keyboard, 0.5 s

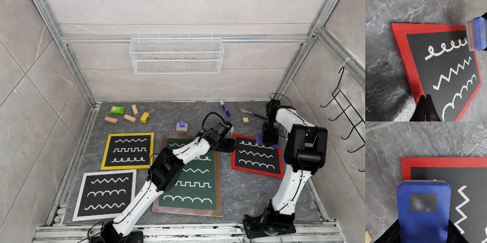R 449 837 540, 19 98 4, -22 8 -97, 55. L 271 867 510, 72 67 18, 68 -60 -43, 0. Camera 898, 1 78 62, 100 -1 0

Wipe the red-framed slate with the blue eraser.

R> d4 f9 s3 k2 x17 L> a2 f10 s1 k1 j1
